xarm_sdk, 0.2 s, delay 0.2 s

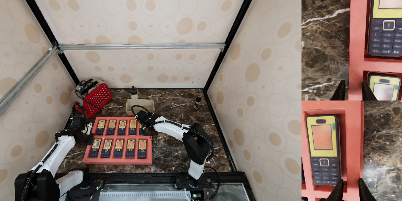R 272 -51 74, 27 6 -96, -2 -100 -7, 26. L 220 331 74, 29 9 -95, 2 -100 -9, 26. Camera -129 -55 885, 64 -1 -77, -1 -100 0
right.set_servo_cartesian([272.4, -51.1, 74.0, -176.1, -15.7, -2.3])
right.set_gripper_position(239)
left.set_servo_cartesian([219.8, 331.5, 74.4, -174.9, -17.1, -0.6])
left.set_gripper_position(239)

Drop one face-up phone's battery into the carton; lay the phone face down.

right.set_servo_cartesian([281.3, -50.4, 139.4, -176.6, -15.4, -2.1])
right.set_gripper_position(508)
left.set_servo_cartesian([261.1, 305.5, 89.3, -179.1, -17.3, -1.1])
left.set_gripper_position(550)
